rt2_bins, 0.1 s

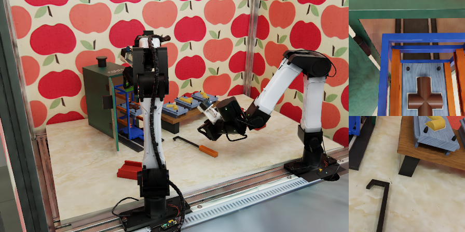R 280 -16 96, 91 23 -35, 35 -89 31, 43. L 450 215 249, 66 23 -71, 33 -94 0, 46. Camera -699 577 632, 83 -40 -40, -43 -90 0

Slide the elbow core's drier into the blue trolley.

0 132 128 128 116 121 133 149 128 128 128 128 128 128 173
